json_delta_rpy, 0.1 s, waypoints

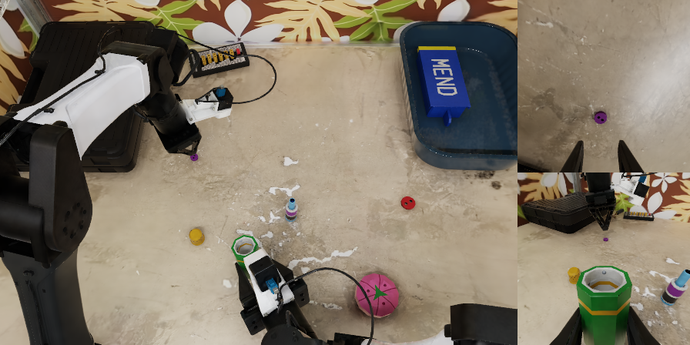R 187 63 80, 83 48 -26, 50 -86 1, 39. L 428 201 55, 7 -12 -99, -87 -50 0, 32. Camera 18 24 703, 47 5 -88, 3 -100 -4

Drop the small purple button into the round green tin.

{"right": {"position": {"x": 0.6, "y": 0.6, "z": 0.2}, "rotation": {"roll": 0.0, "pitch": 0.1, "yaw": -0.1}, "grip": 0.30}, "left": {"position": {"x": 0.8, "y": -0.1, "z": -1.4}, "rotation": {"roll": 0.1, "pitch": -0.1, "yaw": 0.0}}}
